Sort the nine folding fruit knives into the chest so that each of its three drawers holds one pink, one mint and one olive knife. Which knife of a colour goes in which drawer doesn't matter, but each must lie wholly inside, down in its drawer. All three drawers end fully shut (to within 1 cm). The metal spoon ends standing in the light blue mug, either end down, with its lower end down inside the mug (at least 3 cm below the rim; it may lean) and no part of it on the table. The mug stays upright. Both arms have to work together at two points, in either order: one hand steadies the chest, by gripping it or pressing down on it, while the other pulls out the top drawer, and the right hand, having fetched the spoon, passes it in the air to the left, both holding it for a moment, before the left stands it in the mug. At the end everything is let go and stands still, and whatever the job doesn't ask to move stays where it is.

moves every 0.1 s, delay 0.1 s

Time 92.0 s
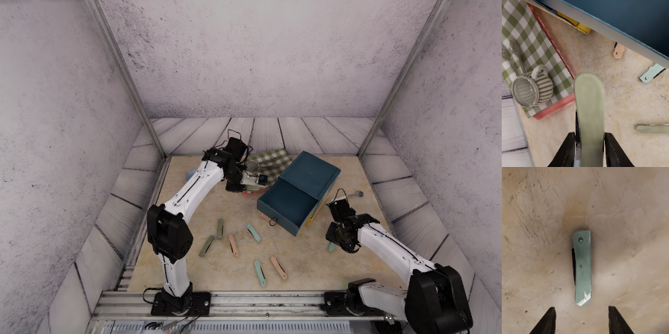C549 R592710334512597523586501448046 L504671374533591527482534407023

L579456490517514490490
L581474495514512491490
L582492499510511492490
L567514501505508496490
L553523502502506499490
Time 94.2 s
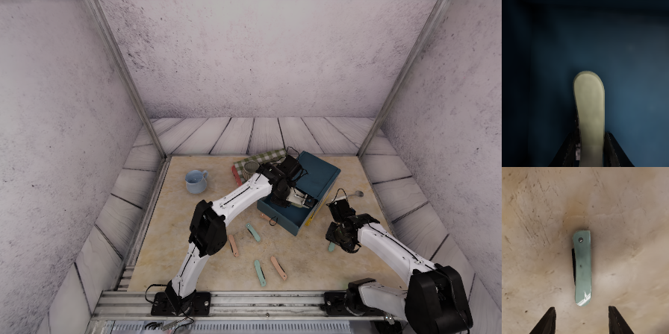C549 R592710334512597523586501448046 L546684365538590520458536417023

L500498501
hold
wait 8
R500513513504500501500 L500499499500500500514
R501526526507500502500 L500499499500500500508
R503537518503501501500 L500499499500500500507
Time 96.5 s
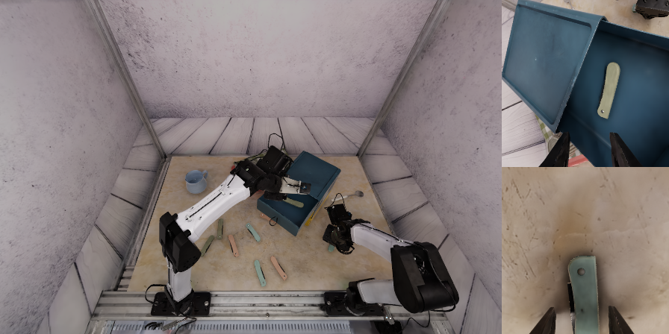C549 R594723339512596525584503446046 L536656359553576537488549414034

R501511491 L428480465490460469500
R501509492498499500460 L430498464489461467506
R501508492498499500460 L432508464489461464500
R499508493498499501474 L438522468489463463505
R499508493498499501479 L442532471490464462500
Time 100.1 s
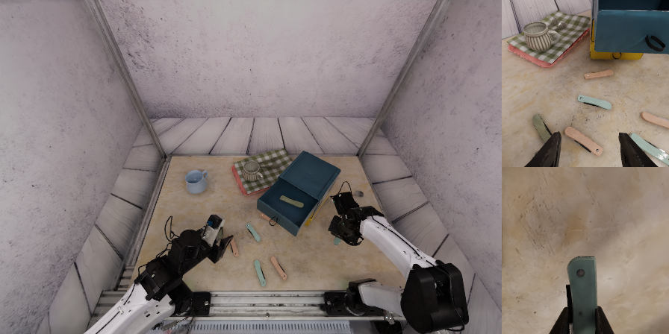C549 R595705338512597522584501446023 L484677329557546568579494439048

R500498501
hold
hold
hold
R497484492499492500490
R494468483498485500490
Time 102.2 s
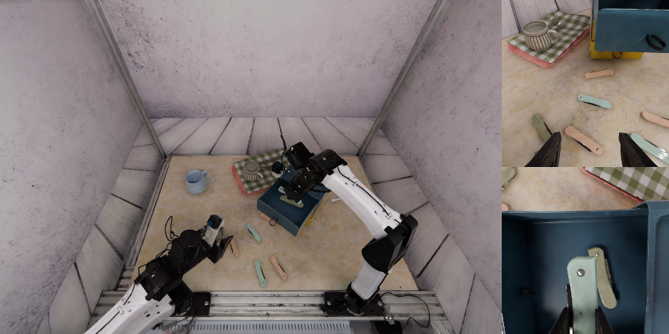C549 R542668358480596521566497575023 L484677329556547568579495439048

R497547491496497501490
R495523495500498504490
R493510498502499505490
R492503500502499506490
R493503499501499505490
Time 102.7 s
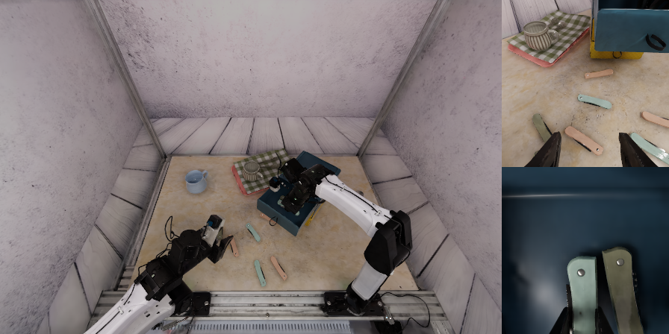C549 R543683356483597516564498576023 L484677329556547568579495439048

R494504497499499504490
R494503497499499503490
R495503496499499503490
R495503496499499503490
R496503496499499503490
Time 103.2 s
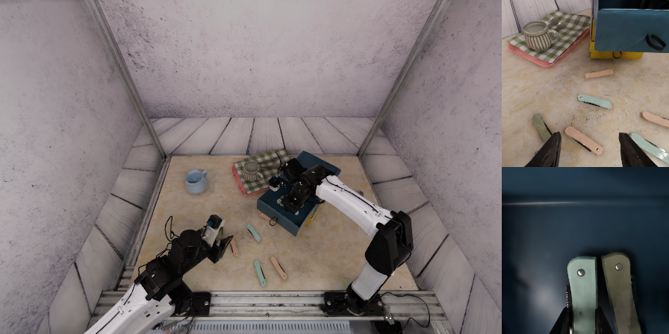C549 R542683356482597517564499577023 L484677329556547568579495439048

R496501497
R497500499
hold
hold
hold
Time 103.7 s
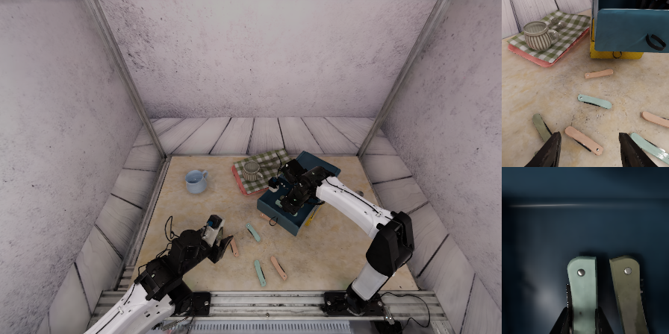C549 R541684356479596517564501577023 L484677329556547568579495439048

hold
R501500499499500499514
R501500499499500499508
R501500500500500500506
hold
hold
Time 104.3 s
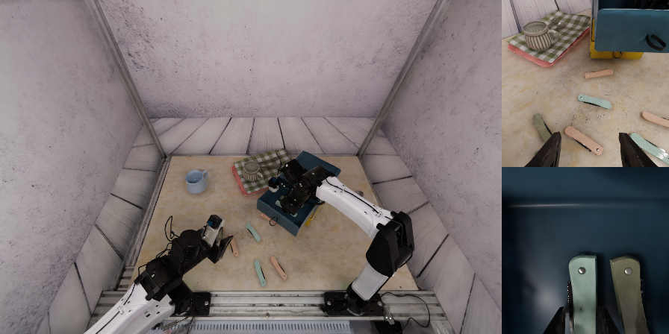C549 R541684356479596516564501577030 L484677329556547568579495439048

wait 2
R506485492495500497500
R511471485491500494500
R506450489495501496500
R501444493498503499500
R495459474498503499500
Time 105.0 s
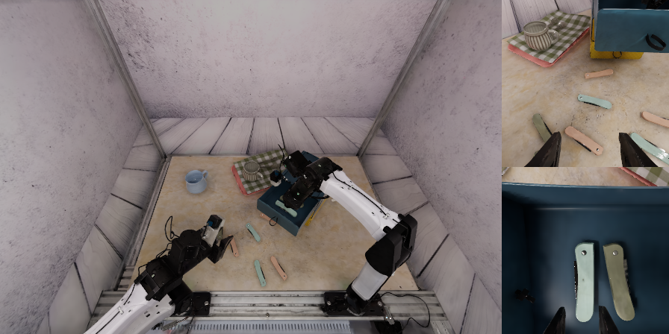C549 R541670355478596517564501577030 L484677329556547568579495439048

R492473456498502500500
R496488431497501499508
R503489420499501501508
R511494418501503503509
R514499424502505505505
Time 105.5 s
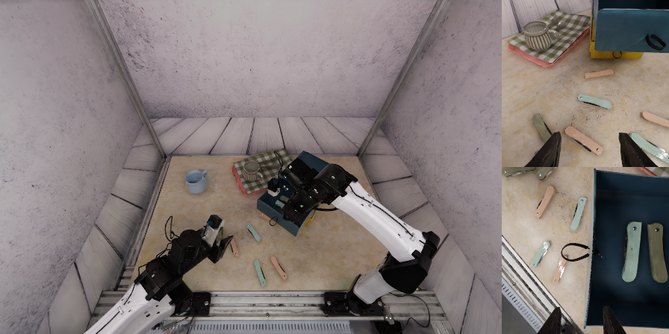C549 R537659331473595516559503581038 L484677329556547568579495439048

R509519439502510505507
R500534452502515505505
R486556471502519502500
R474569483503523500500
R467578497503526501500
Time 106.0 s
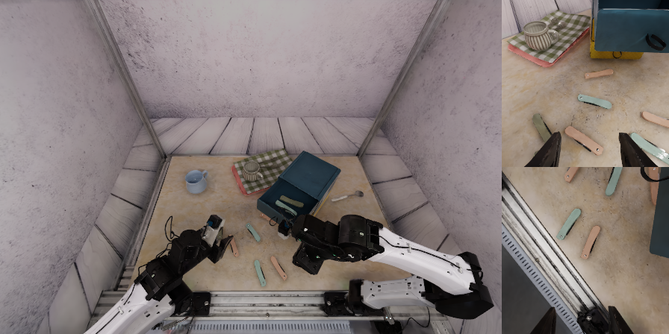C549 R542671302472595515560505580046 L484677329556547568579495439048

R463580503503526503500
R470574515502526504500
R476567523501525504500
R485549528501522503500
R493536530501519502500
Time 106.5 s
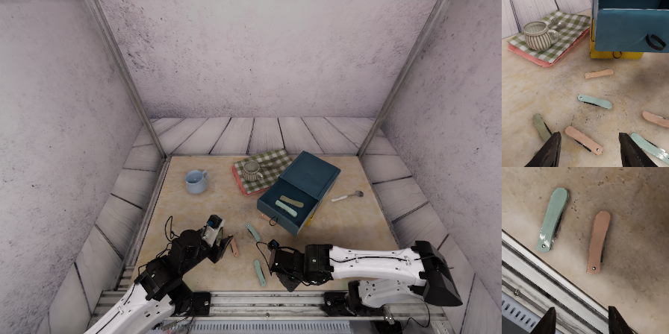C549 R536703301484597518578501563046 L484677329556547568579495439048

R494519523502513502500
R496510515502508501500
R497506508502504500500
R499506507502503499500
R501506506502503498500
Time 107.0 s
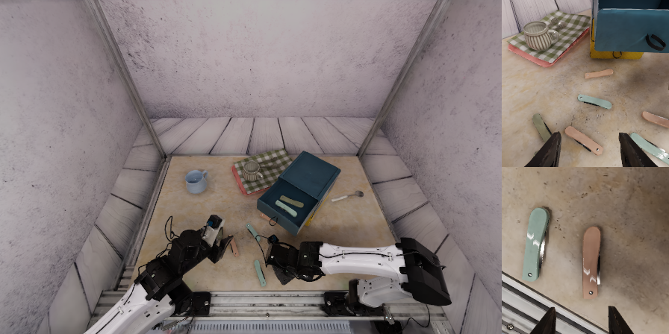C549 R534708306483597520584504554046 L484677329556547568579495439048

R501506506501503498500
R502505506501503498500
R502503505502502499500
R501501503
hold
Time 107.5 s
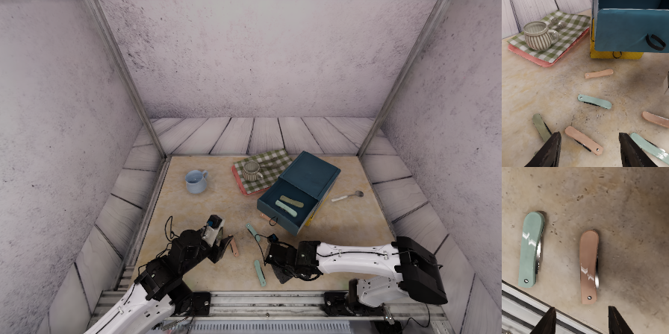C549 R534710307485597521586503552046 L484677329556547568579495439048

hold
hold
hold
hold
R492514506501499502500
R483528514502499505500
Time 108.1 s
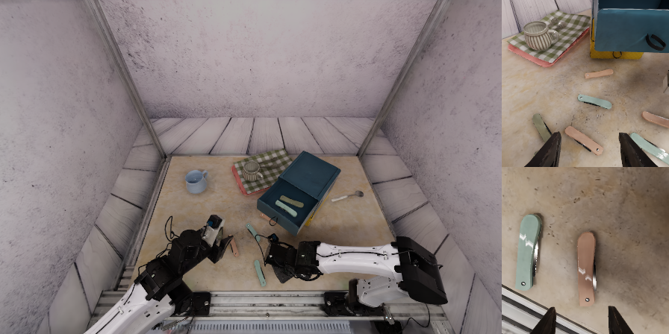C549 R534710308484596522586502551046 L484677329556547568579495439048

R490538513500500502500
R499538510499500499500
R498522506
R494511503500498503500
R492504502500498504500
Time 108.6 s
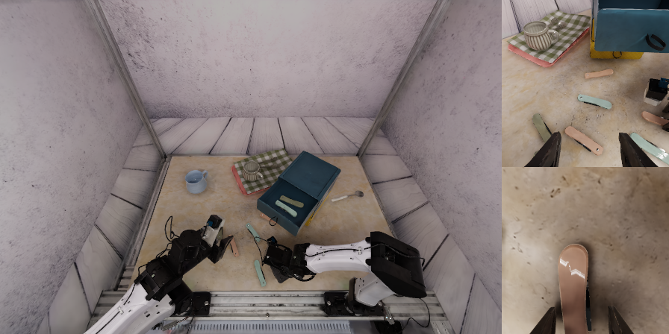C549 R535724311488597522587499550046 L484677329556547568579495439048

R495504501500498503500
R498506499
R500507498
R502508498
R503510497
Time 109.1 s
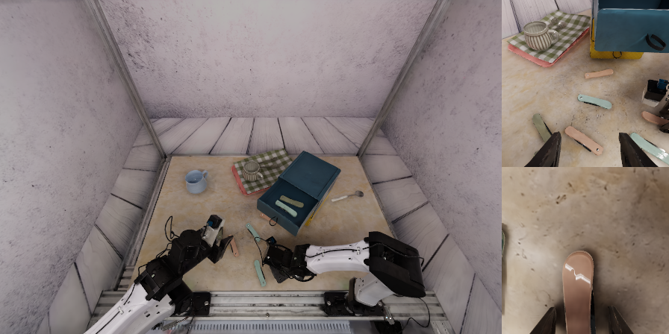C549 R534724311485596523587501550046 L484677329556547568579495439048

R503510497498499499460
R503510497498499499460
R500500500500500500500
R500500500500500500504
hold
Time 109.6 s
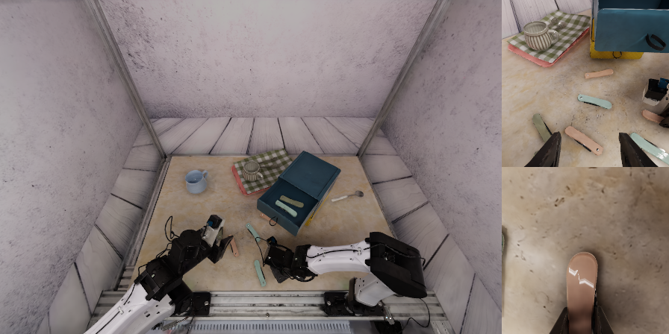C549 R534724312485596524587501550023 L484677329556547568579495439048

hold
hold
hold
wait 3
R500500500500500500475
R500500500500500500475
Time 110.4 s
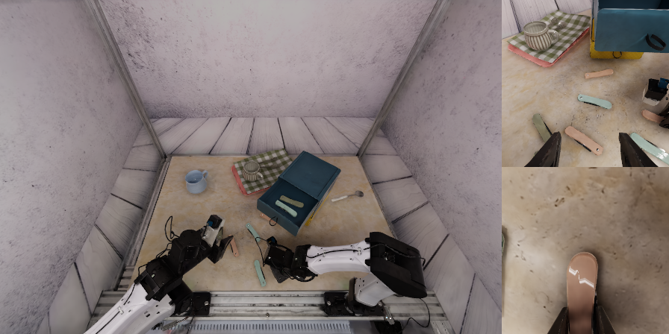C549 R534724312485596524587501550024 L484677329556547568579495439048

R500500500500500500479
R500500500500500500479
R500500500500500500479
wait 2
R503493497497499497490
R506486495495499494490
R507477494495499494490
R505470494496500496490
R496464488497501500490
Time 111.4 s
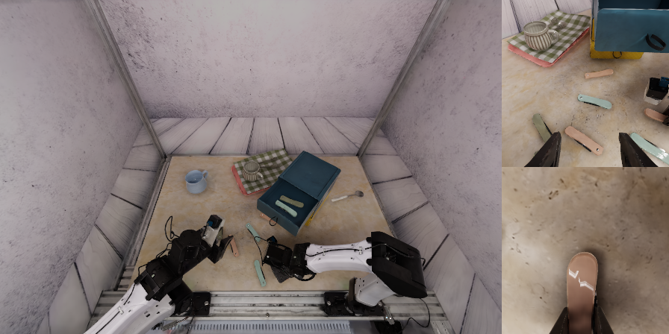C549 R536722311490597522587498550023 L484677329556547568579495439048

R487459483499502502490
R478463479499500504490
R476468478500498504490
R486479486
R494486493
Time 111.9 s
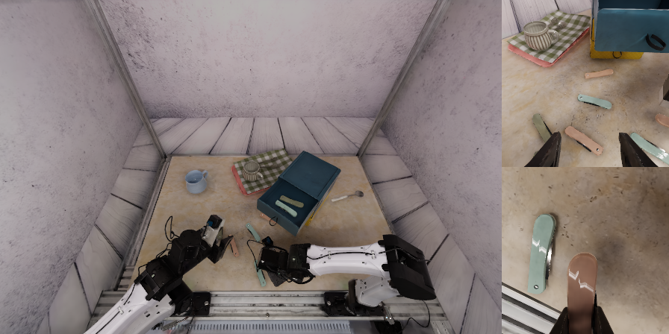C549 R529711305486597521586501552023 L484677329556547568579495439048

R499491499
R499492501
R497491501
R496491501
R496492501
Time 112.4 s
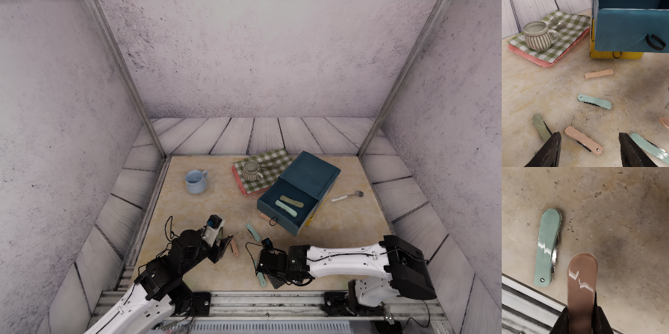C549 R529710304487597521586500551023 L484677329556547568579495439048

R497494501
R499497500
hold
hold
hold
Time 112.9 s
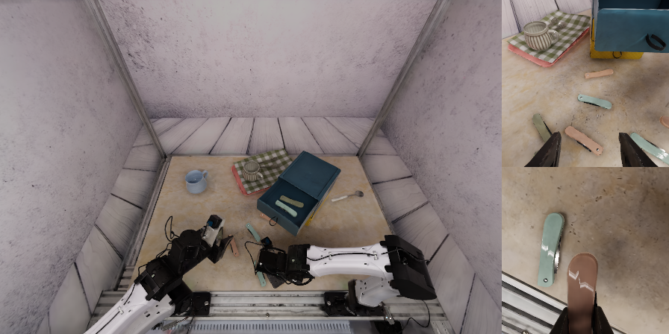C549 R529708304487597521586500551023 L484677329556547568579495439048

hold
hold
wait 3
R501487501496491497490
R502475503492482494490
R496452512490477496490
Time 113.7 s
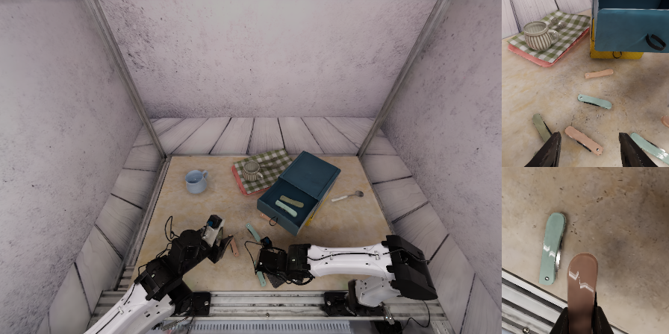C549 R528706304487597521584500554023 L484677329556547568579495439048

R495440520489475499490
R500434521490473500490
R506435519490471501490
R515440516490470501490
R519442516490470502490
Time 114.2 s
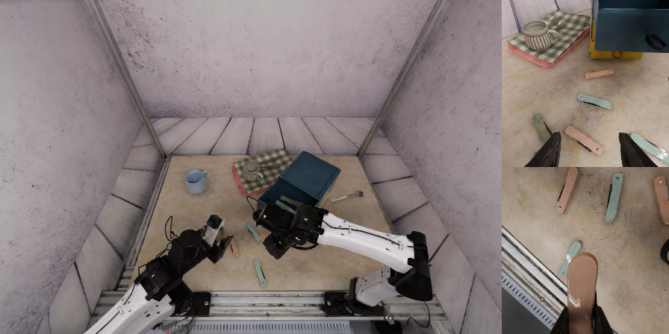C549 R524672319472595512567510574023 L484677329556547568579495439048

R520454524491477504490
R517463534492483505490
R515490548490493504490
R511509559488499504490
R506533558490502504490
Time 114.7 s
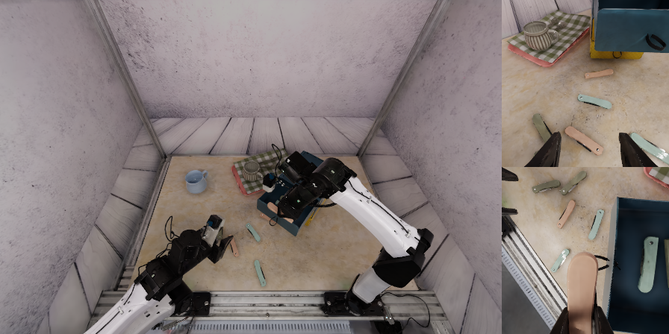C549 R531654336464593509558515580023 L484677329556547568579495439048

R501545555493503505490
R496554530494500505490
R493560513495498504490
R495557498494497502490
R497544492495497503490
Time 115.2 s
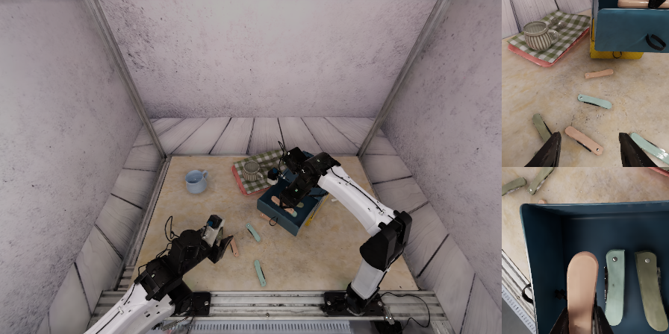C549 R536673350467595501564521574023 L484677329556547568579495439048

R496521496498498505490
R494509498500498507490
R493503500501498507490
R495503498499498506490
R495503498498498505490
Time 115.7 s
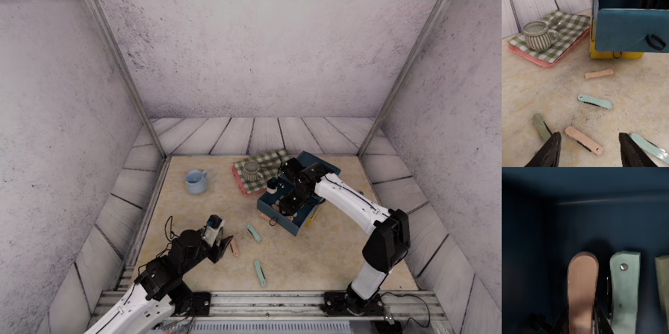C549 R536682349468595500563522575022 L484677329556547568579495439048

R496503498498498505490
R496503497498498504490
R496503497497499504490
R498502497497499503490
R499501498498500503490
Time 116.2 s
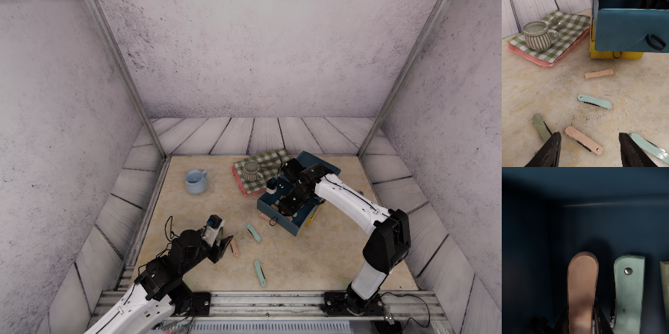C549 R535682349466594499562524575022 L484677329556547568579495439048

R500502499
hold
hold
hold
hold
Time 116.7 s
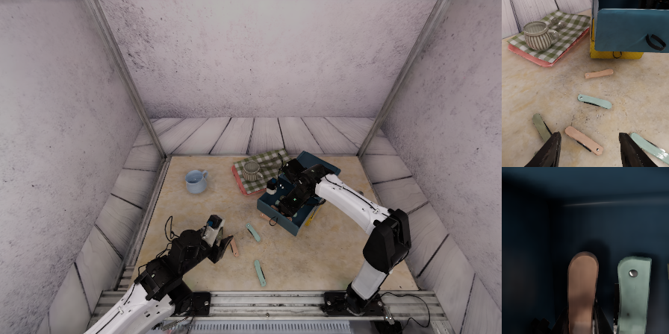C549 R535683348464593497561526575023 L484677329556547568579495439048

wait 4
R500500500500500499514
R500500500500500499508
R500500500500500499506
hold
hold
hold
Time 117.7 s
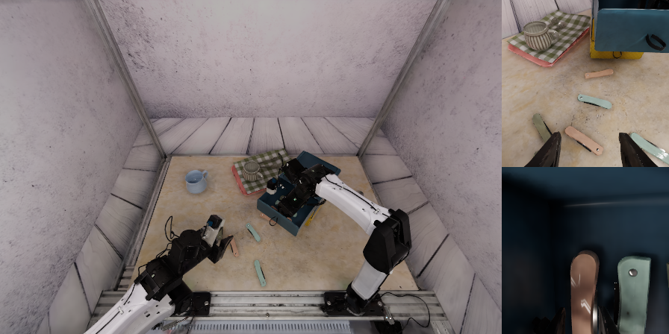C549 R535683348463593497561526575030 L484677329556547568579495439048

hold
R505485494496500497500
R510471487492500494500
R508454490495501494500
R507452492497503494500
R507462483501507491487
R506471473505511488487
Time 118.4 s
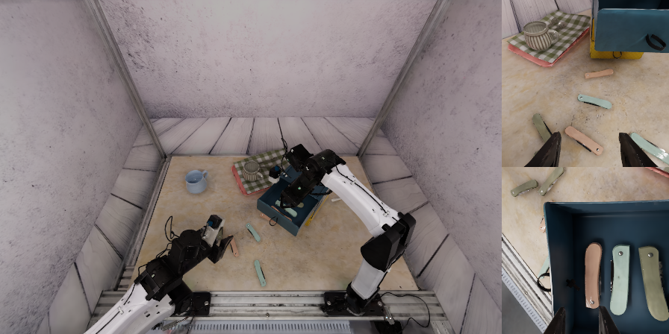C549 R536662349463593503563522574024 L484677329556547568579495439048

R503489460515515483485
R503493458526520481492
R502507461535521481500
R500518472541523483500
R497539493539522480500
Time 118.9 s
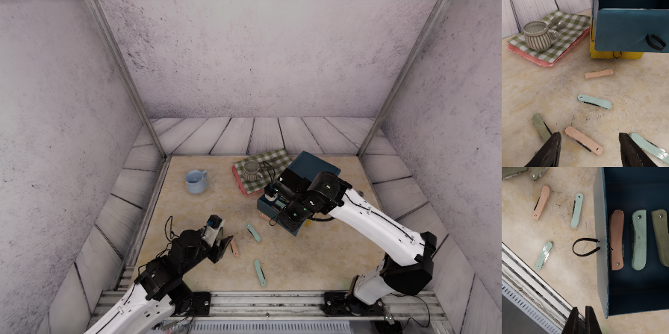C549 R534660327483595526569493572009 L484677329556547568579495439048

R495550509537521477500
R497547524529516480500
R501543530522510482500
R509524535515504490500
R514510540511500496500
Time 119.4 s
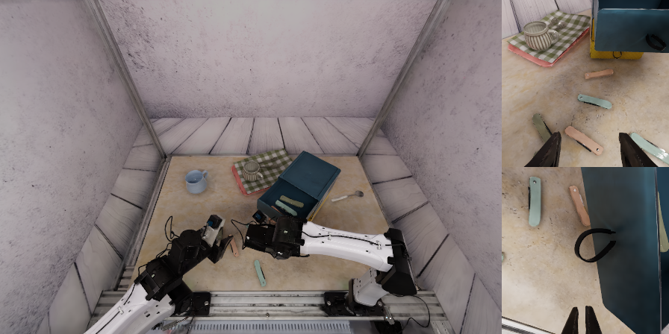C549 R533678326514583554569453555009 L484677329556547568579495439048

R524502548508499498500
R531498551507498499500
R535495552506497499500
R536497553505496498500
R537499551504497497500
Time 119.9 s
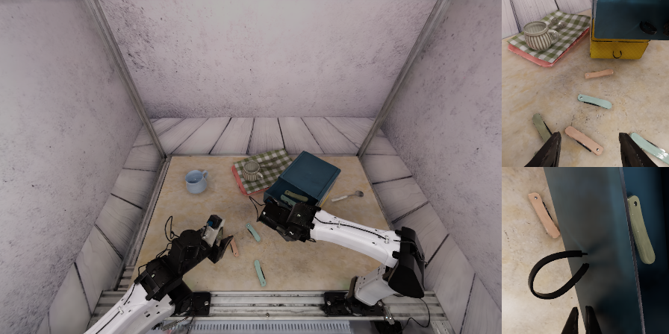C549 R545680343516580558570449550009 L484677329556547568579495439048

R536502548503498497500
R532502538503500497500
R528503528502501498500
R516503516
R507503508
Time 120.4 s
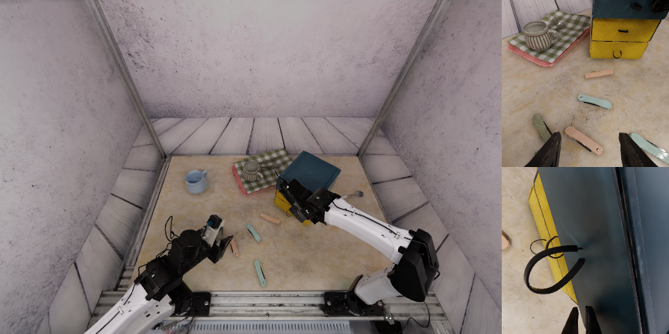C549 R559679359520578559571447547009 L484677329556547568579495439048

R501503504
R501503503
R501503502
R501503502
R501503502
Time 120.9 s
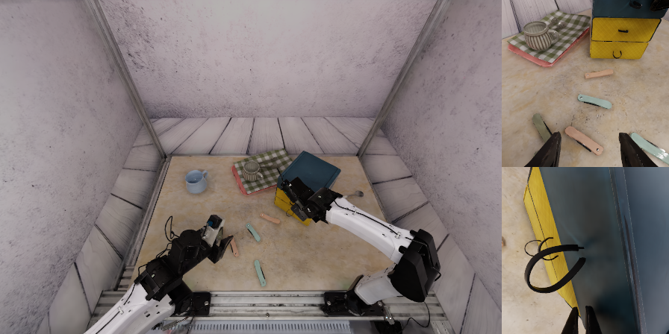C549 R560680360519578559570447548009 L484677329556547568579495439048

R501501502
hold
hold
hold
hold
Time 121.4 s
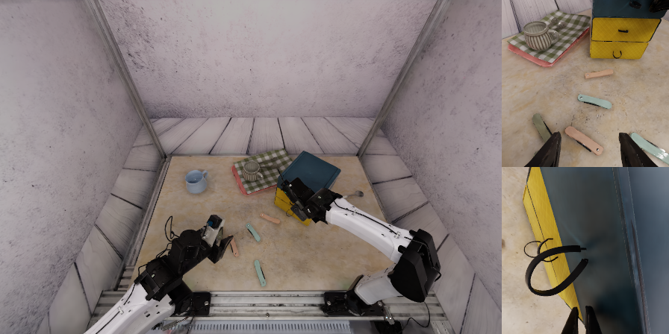C549 R560680360519578560570447548009 L484677329556547568579495439048

R489502484496502504500
R477505467492503508500
R460518450482503516521
R446528439474501523521
R437534449472503525526
R429539459471503524515
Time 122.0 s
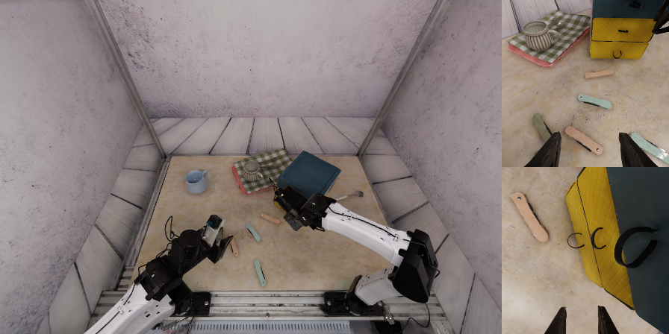C549 R549685348507587549577464553032 L484677329556547568579495439048

R422544479475503520512
R417544494481502518505
R422541505487502515500
R428538509490501512500
R445531507493501509500
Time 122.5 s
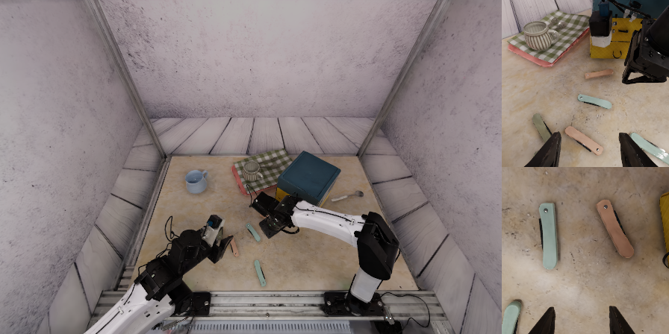C549 R521704344489596525582495557047 L484677329556547568579495439048

R459525503494500506500
R475515498496500504500
R483508496497500502500
R488504495497499501500
R489505495497499501500
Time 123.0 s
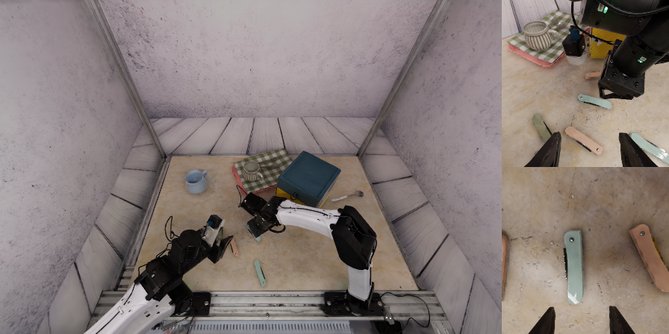C549 R513709347484596523583500556047 L484677329556547568579495439048

R491506494497499500500
R492507494497499500500
R494506495
R496504496
R499501498
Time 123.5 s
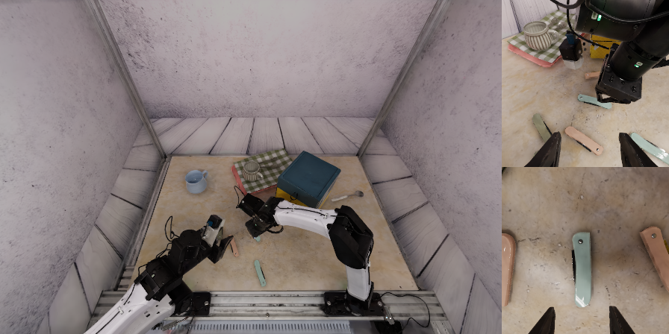C549 R511710346483596521583502556047 L484677329556547568579495439048

hold
hold
hold
R495515506501498500500
R488530513502496501500
R490541512501496499500
